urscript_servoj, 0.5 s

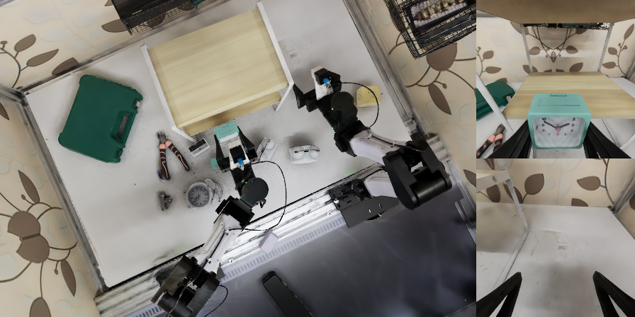R joints 3 89 19 46 2 -1, 380 -289 72, 92 2 -40, 3 -100 2, 94. L joints -65 96 43 42 -58 -7, 315 14 190, 99 -8 -11, -8 -100 -4, 59. Camera 203 41 1104, 5 -3 -100, -43 -90 0
servoj([0.0458, 1.5461, 0.3342, 0.8054, 0.0343, -0.0165]) # right
rq_move(0) # right
servoj([-1.1297, 1.6751, 0.7446, 0.7261, -1.0194, -0.1205]) # left
rq_move(95) # left

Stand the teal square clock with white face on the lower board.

servoj([-1.1303, 1.6756, 0.7488, 0.7836, -1.0217, -0.0960]) # left
rq_move(207) # left
